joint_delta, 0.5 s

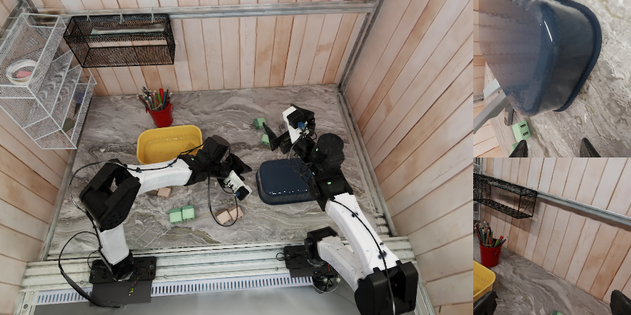R joints 12 46 35 17 -16 -14, 312 -196 333, 88 46 7, 43 -87 25, 92. L joints -48 107 65 -3 21 97, 273 -100 84, 16 -73 -66, -34 59 -73, 42. Camera -188 -47 948, 52 -3 -85, -7 -100 -1

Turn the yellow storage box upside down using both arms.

R432656472769299762501 L561422534264420384499
